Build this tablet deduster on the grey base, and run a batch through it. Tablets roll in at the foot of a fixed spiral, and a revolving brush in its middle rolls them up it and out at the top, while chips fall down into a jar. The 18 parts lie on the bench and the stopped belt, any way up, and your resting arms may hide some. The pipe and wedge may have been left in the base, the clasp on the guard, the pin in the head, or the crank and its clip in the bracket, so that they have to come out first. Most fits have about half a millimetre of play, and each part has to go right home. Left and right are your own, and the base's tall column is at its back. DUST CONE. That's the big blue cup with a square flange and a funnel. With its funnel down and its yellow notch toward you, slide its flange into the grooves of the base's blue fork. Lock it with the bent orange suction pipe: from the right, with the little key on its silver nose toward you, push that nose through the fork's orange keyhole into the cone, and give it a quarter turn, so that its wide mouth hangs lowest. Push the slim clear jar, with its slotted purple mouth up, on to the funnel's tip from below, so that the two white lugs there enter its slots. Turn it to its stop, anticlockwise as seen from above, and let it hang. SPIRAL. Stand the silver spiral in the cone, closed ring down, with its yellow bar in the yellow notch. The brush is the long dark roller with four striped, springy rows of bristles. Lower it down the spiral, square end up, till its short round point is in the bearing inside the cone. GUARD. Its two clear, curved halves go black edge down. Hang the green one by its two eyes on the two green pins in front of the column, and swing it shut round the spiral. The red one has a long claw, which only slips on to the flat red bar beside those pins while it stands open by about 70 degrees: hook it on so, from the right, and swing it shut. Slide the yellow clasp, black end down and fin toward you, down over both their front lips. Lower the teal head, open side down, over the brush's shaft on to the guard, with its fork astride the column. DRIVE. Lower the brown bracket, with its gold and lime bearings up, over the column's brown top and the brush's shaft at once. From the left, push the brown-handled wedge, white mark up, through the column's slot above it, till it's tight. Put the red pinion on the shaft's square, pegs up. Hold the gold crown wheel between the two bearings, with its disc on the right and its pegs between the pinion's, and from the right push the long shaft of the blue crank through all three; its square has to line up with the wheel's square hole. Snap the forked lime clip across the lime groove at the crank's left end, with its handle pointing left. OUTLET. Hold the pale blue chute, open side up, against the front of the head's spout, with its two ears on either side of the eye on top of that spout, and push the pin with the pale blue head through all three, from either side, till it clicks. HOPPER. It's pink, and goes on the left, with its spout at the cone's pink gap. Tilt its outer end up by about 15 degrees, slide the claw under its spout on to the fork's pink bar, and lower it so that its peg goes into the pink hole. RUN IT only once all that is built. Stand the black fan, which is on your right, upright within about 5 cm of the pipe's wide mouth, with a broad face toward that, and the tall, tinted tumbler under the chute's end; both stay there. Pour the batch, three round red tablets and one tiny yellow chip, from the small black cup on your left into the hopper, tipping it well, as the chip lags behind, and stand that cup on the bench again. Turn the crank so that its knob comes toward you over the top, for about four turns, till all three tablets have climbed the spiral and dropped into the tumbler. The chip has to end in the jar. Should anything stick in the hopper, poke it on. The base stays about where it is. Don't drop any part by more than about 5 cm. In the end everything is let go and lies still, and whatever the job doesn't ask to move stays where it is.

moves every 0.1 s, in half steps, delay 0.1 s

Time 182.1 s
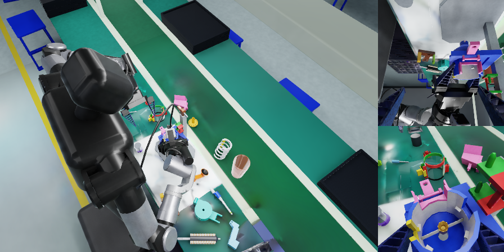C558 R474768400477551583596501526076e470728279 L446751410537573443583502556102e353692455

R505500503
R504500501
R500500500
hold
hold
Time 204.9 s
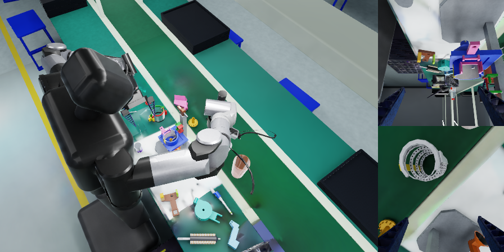C558 R530770393511599498481500402096e512673336 L446751410537573443583502556103e353692455

R547498520485478474500
R549498519487480475500
R548500517489482477500e475518538
R530500511493488486500e485516523
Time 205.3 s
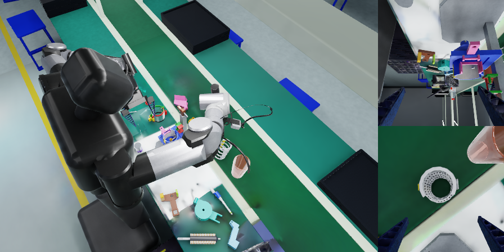C558 R539770397528596492495493400096e507675345 L446751410537573443583502556103e353692455

R513512505497496495500
R515518499
R513520499
R513514499501500496500
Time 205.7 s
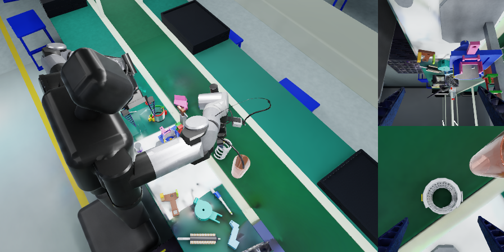C558 R541774397529595491496492400096e505678347 L446751410537573443583502556103e353692455

R508512500
R504512499
R506510501
R508510500
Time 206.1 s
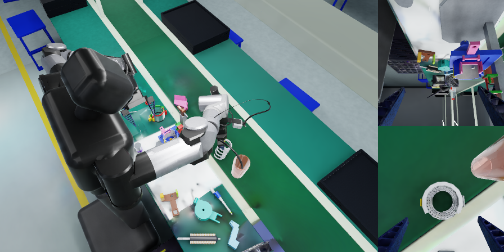C558 R542776397530595492496492400096e505680348 L446751410537573443583502556103e353692455

R508510500498498498500
R506506499
hold
hold
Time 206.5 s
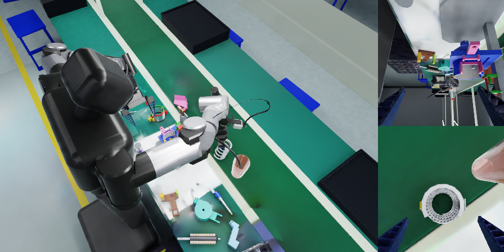C558 R543777397531595491497492400096e503682349 L446751410537573443583502556103e353692455

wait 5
R504516499
R507528497
R505530495
R505522497
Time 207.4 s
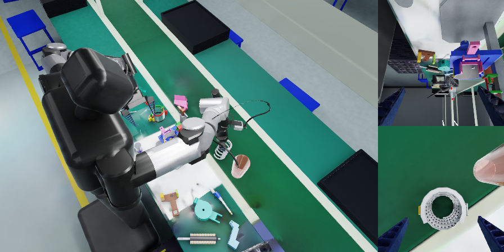C558 R544782396531595491497492400096e502684350 L446751410537573443583502556103e353692455

R504518499
R502516498
R500512498
R500512500
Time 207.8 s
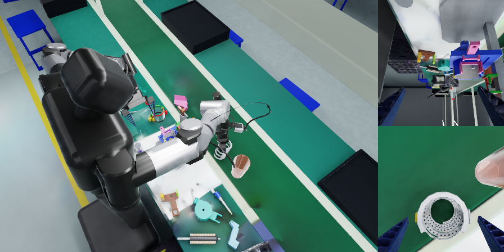C558 R545785396531595491497492400096e500687351 L446751410537573443583502556103e353692455

R502512500
R500512500
R500508500
R498504502502500502462
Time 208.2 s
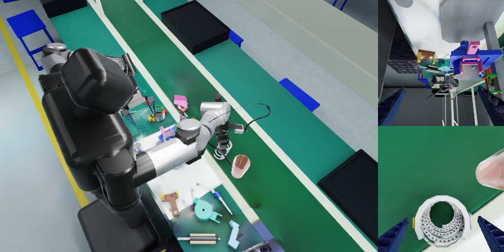C558 R546786396532594491497491400096e499689352 L446751410537573443583502556103e353692455

R498502502502500502462
R498500502500500500475
R498500502500500500486
R498500502500500500486
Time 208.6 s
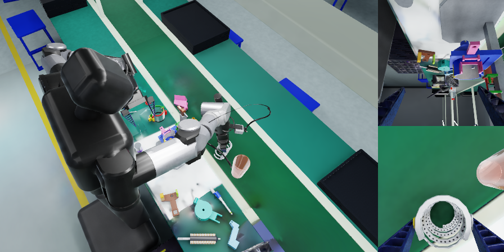C558 R546787396531595491497492400072e499688351 L446751410537573443583502556103e353692455

R498500502500500500486
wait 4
R498478500 L515488514486494499493
R498456500 L533478528472486498493
R505434503504498499490 L542478542470480497500
R500428508508496500490 L539478539472480498500
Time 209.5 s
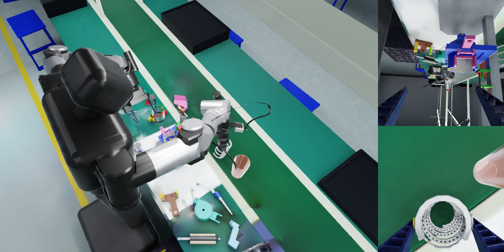C558 R545777396531595493497494400072e504682347 L451746415544561434577512562096e355696454

R500448508506496499490 L525484526482488498500
R496460520517494498490 L527484528480488498500
R492458527530492494490 L535476534470484497500
R493450531534488493490 L542476542468480497500
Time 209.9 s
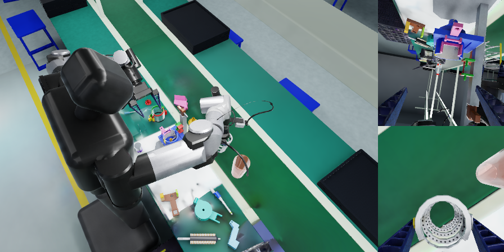C558 R545768400534594509502509400072e511673337 L458742421552547429571523567096e358702453

R484454533534486495490e530478429 L542476540468480497500
R487454532534488495490e524488429 L540476540468480497500
R485456532535488497490 L540476540467482499500
R485454532533488497490 L540474540467482499500
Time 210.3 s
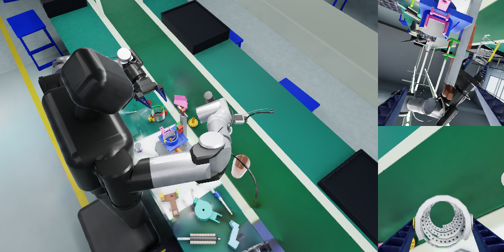C558 R542760407535588532510531405072e516669324 L465737428561531427563536569096e362707452

R487454530534490495490 L540474540467482499500
R487454532534488495490 L539476539467480499500
R488456528533488497490 L539476537468480497500
R490454528534490495490 L540474540466480497500
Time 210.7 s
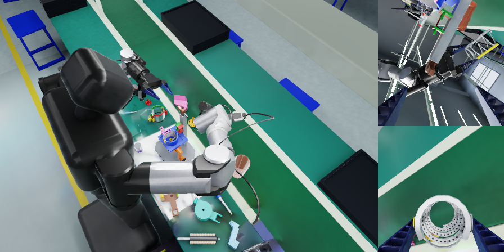C558 R540749414535574558520555419072e518669312 L474731436572511432554554565096e368713450

R490454528534490495490 L540474542466482497500
R488454528534490495490 L540474542468482497500
R492454527534490495490e496544454 L540474540467482499500
R490456528533490497490e493552458 L540474540467480499500
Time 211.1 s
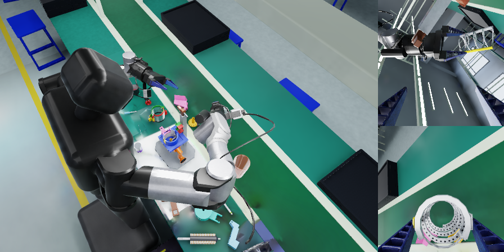C558 R537740420532558575528570434072e518675304 L481726443580496440547566558096e372717447

R492454527535490497490 L539474539468480497500e521528478
R492454527536490496490 L539474539468482497500e522528476
R494456525534492495490 L540474542468482497500
R494454527533492497490 L540472542466480497500
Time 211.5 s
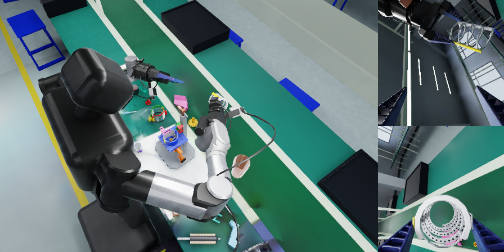C558 R534729427526533591536584460072e514688298 L490720453588481456540580545096e377722443

R496454526533492497490 L539474539466480497500
R498454526534492495490 L537472537468482497500
R498456526534492495490 L537472537468482497500
R498456526534492495490 L539470535468482497500
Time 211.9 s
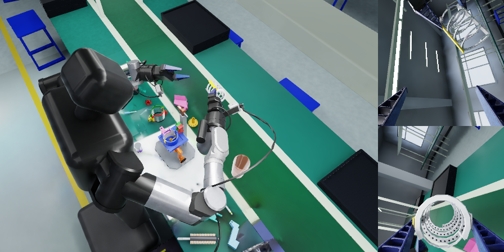C558 R531719434519508598541590485072e509701299 L498715461592471475536588530096e380726439

R499456524534492495490 L539472535468484497500
R498460526531492499490 L547470518480490498500
R498468526527494500490 L553474501492496498500
R497476522520496500490 L547478492497498497500
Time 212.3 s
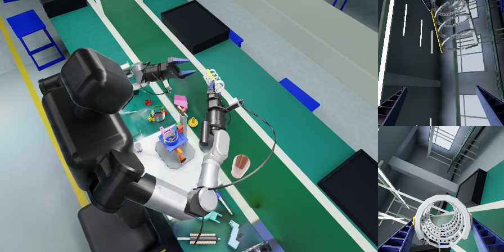C558 R529711439513488598543590505072e504710304 L507710465593467484535591521096e384727438

R495486521514496503490 L525492497
R495490521509496504490 L506500499
R493490521507496504490
R497490516507496504490
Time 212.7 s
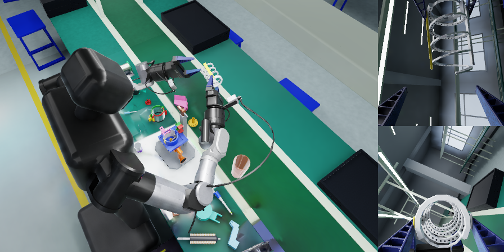C558 R527709444510480598539591514072e501713311 L510709464593466485536591521096e388727438

R497492512506498501490
R500494510504500501490
R498494510503498503490
R500494508
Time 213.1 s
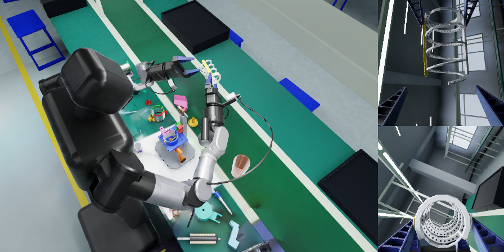C558 R525707446508477597537591518072e501714314 L510709464593467485536591521096e388727438

R500496508504498501490
R498496508
R501498504502500500490
R504498501
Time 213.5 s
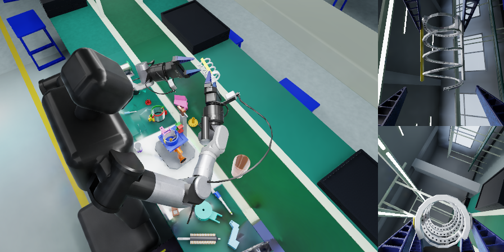C558 R525707447507475597537591521072e500714316 L510709464593467486536591521096e388727438

R504498501
R504498499
R504498499
R504498499
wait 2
L517494498
L530490494
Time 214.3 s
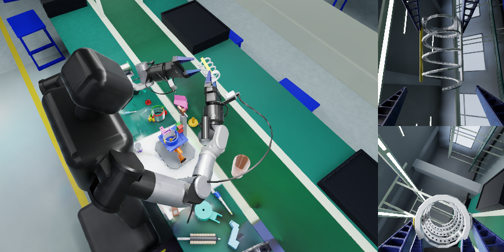C558 R525707447507475597537591521072e500714316 L512709464593467486536591521096e389727438

L532488493
L525492497
L521492498
L516494500
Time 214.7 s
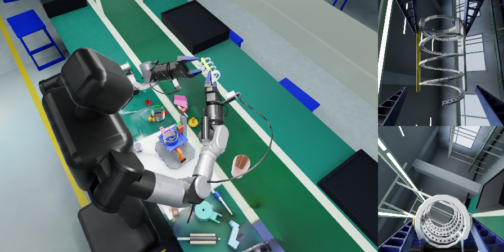C558 R525707447507475597537591521072e500714316 L517707463593467485536591521096e393727438

L515496499
L513496499
L513496499
L513496499
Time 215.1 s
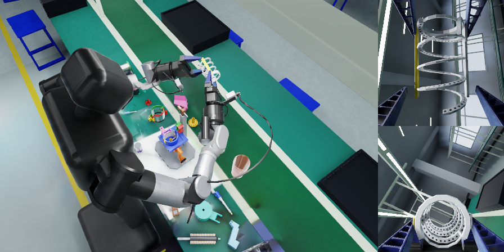C558 R525707447507475597537591521072e500714316 L519706463593467485536591521096e395727439

L510496500
L506498499500500500461
L504500501500500500461
L502500500500500500474
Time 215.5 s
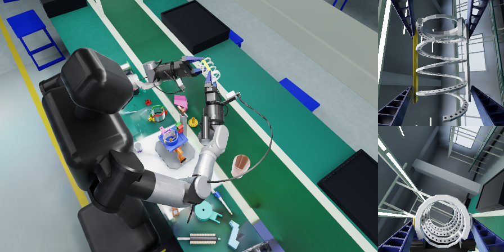C558 R525706447507475597537591521072e500714316 L520706462593467485536591521072e396726439

L500498502500500500486
L500498502500500500486
L500498500500500500486
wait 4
R500502500500500500514
R500502500500500500512
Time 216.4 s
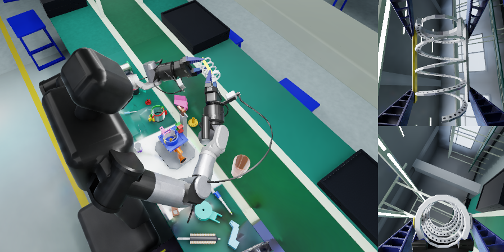C558 R525706447507475597537591521074e500714316 L520706462593467485536591521072e396726439

R500502500500500500509
hold
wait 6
R497504485
R497508469
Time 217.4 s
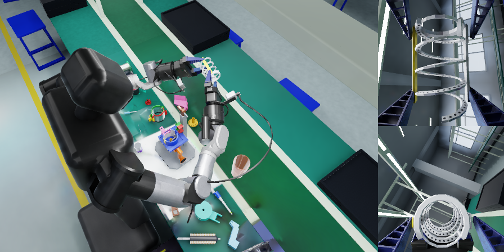C558 R525707447507475597537591521083e500714314 L520706462593467485536591521072e396726439

R498512452500500500520
R498512444500500500520
R495514446499500506511 L474494488511506498490
R492514451495498511500 L446488476519512496490
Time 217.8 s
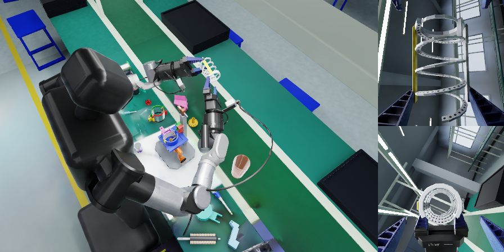C558 R524710435508476597535592520102e499715304 L517705460592467481537590524072e392726440

R489514455493496513500 L434488473522512495490
R484516453490496516500 L435486471522512495490
R479520455489494520500 L435486471523512497490
R477520456489492522500 L434486473523510497490
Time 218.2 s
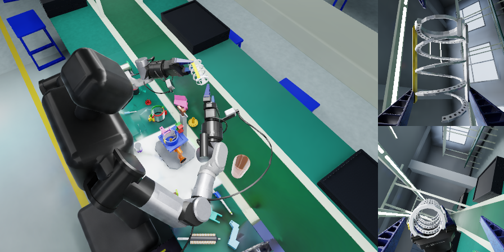C558 R521714426507484598522596514102e500713293 L503702455589468468543584534072e383724442

R474522460487494522500 L435486471524510495490
R470524461487494522500 L435486469524512495490
R467524462489494522500 L437486472521512496490
R466524460487494522500 L437490470523512497490
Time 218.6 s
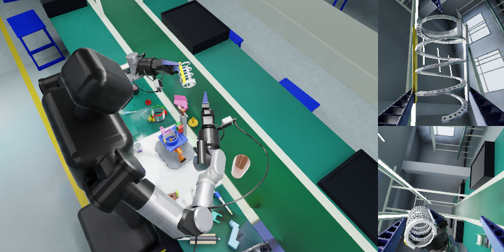C558 R515719418504493600506600506102e500708284 L490699448585471455549576543072e373721443

R462526459487492524500 L436492466526512495490
R466522466489494520500 L447492470521510496490
R465524464487494522500 L450498465523512497490
R460528457486492528500 L446500455529514496490
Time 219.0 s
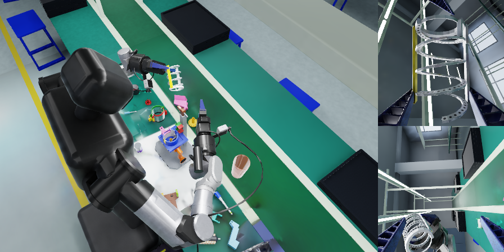C558 R509723411501501600492600499102e500703277 L480698442580477445554568550072e367718444

R469524465489494520500 L458502466521510498490
R465524464487494520500 L463506463523510499490e479494493
R458526456484492527500 L460512450529512498490e477494493
R468522466489494520500 L471506465519508496490
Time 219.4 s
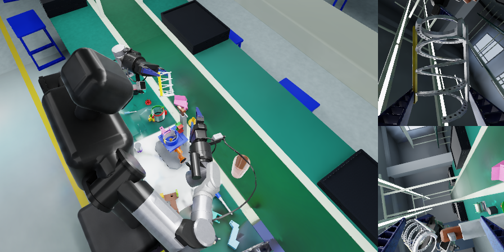C558 R502729402494512599474596487102e501696271 L470700432574488434560556557072e361715444

R468520466490494518500 L478514460521508498490
R460526457486494526500 L477522448529510498490
R470522467487494520500 L480516459523510499490
R470520469489494520500 L487520456521508498490
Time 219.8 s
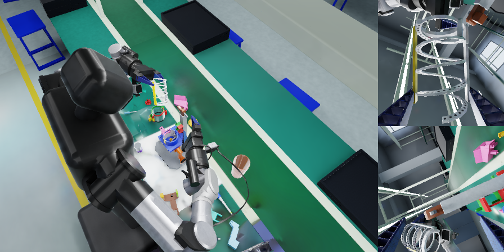C558 R496734396489518598463590479102e501690268 L467703425571497429563547561072e358714444

R464524459487494524500 L490530445527510498490
R471522465487494520500 L492524453520508500490
R472518467490494518500 L496526454520508500490
R465522462487494522500 L498536444527508500490
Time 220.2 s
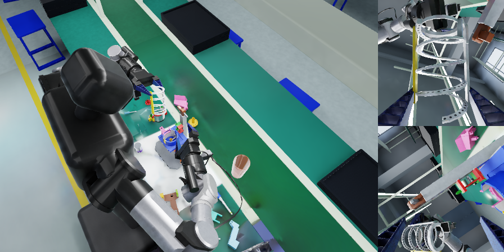C558 R489739387481524595449580469102e502685266 L465709414566511426567535565072e357712444

R469524465487496520500 L497530448523508499490
R468520466489494520500 L497528448523508499490
R464524459487492524500 L498536442527510500490
R473524463487494520500 L495528448522510501490
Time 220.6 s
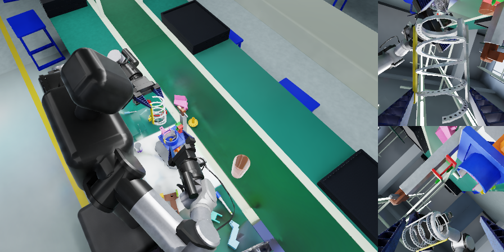C558 R482743381473528592440570461102e502682266 L465716404562523425571524566072e356711445

R489512483494498509500 L497526448523508499490
R499504496 L498534442527508498490
L497528446521510498490
L507528457522510501490
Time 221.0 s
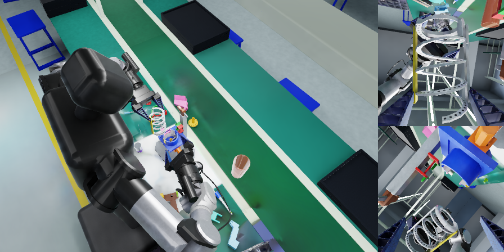C558 R480744378471529591437566459102e502681266 L465723393558537427575511565072e360709449

L518536463529510500490
L535528491523510499490
L545520518513508499490
L547518531511502498490e551514509
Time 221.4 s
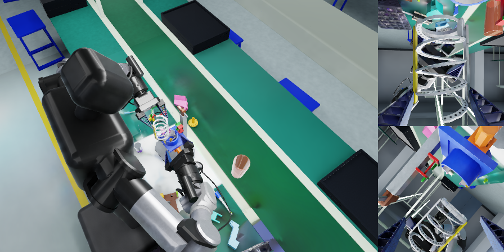C558 R481744378471529591438566459102e502681266 L472728392554547430579502562072e368709452

L533514519506502499490
L518518510
L510526508
L507526506
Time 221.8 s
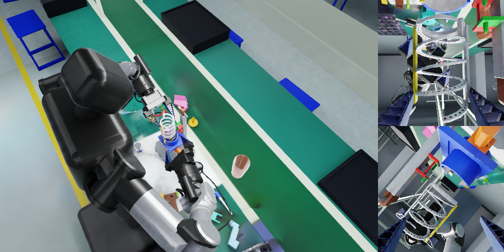C558 R481744378471529591438566459102e502681266 L476732395554548430579500561072e373711453

L505522505502500502490
L503518503
L503514503
L503512503
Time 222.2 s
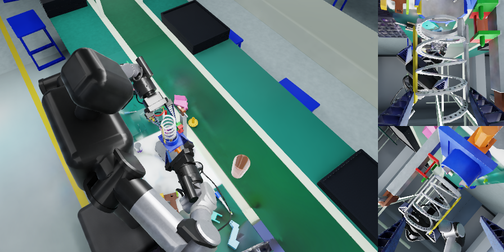C558 R481744378471529591437566459102e502681266 L476735395553549431579500561072e373712452

L503512503
L503514503
L503512503
L502508502
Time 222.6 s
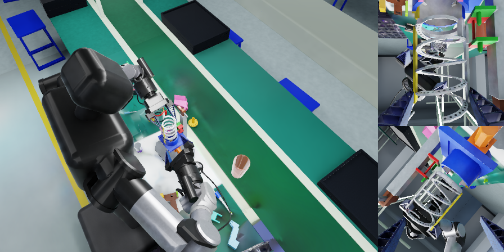C558 R481744378471529591437566459102e502681266 L477737396553549431579500561072e374713452

L502504500
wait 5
L498504500
L498508498
L498508498
